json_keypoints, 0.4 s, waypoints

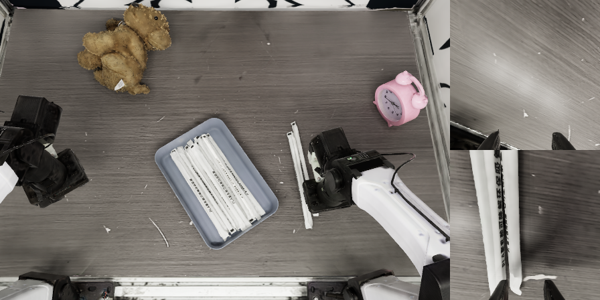R 206 -245 31, -1 0 -100, 17 -99 0, 27. L 216 282 121, -2 0 -100, 55 -84 -1, 40. Camera 52 -29 843, 32 0 -95, 0 -100 0
{"right": {"points": [207.5, -245.3, 150.7, 202.4, -222.1, 30.7, 210.5, -268.5, 30.6]}, "left": {"points": [218.0, 282.1, 241.4, 232.1, 257.1, 121.1, 199.4, 307.3, 121.8]}}

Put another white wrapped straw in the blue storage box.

{"right": {"points": [210.9, -246.0, 140.7, 204.4, -222.2, 20.9, 212.5, -268.3, 20.5]}, "left": {"points": [217.6, 281.3, 241.3, 232.4, 256.9, 120.9, 200.1, 307.7, 121.7]}}
